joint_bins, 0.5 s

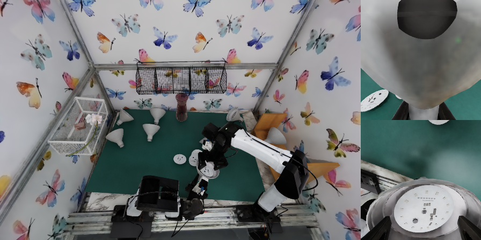R joints 44 95 82 -78 -22 33, 168 -57 176, -26 29 -92, 12 -93 -33, 87. L joints -92 114 26 75 -68 1, 150 -32 103, 91 -40 -7, -41 -89 -22, 34. Camera -149 81 885, 66 0 -75, 0 -100 1

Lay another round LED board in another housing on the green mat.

128 124 133 126 133 129 69 128 128 128 128 128 128 0
